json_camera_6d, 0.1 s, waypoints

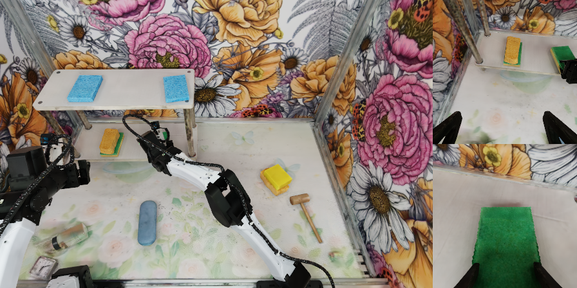R -221 11 1013, -18 -23 96, 97 -18 14, 54. L -424 68 736, -12 -23 97, 99 -10 10, 93. Camera 880, 1 -64 -77
{"right": {"position": [-0.221, 0.011, 1.013], "rotation": [-0.140, -0.956, -0.258, 0.973, -0.181, 0.145], "gripper": 0.054}, "left": {"position": [-0.424, 0.068, 0.736], "rotation": [-0.075, -0.969, -0.236, 0.990, -0.101, 0.102], "gripper": 0.093}}

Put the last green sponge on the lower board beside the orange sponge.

{"right": {"position": [-0.220, 0.005, 1.021], "rotation": [-0.110, -0.945, -0.308, 0.977, -0.159, 0.142], "gripper": 0.044}, "left": {"position": [-0.426, 0.079, 0.757], "rotation": [-0.084, -0.978, -0.193, 0.989, -0.106, 0.105], "gripper": 0.094}}
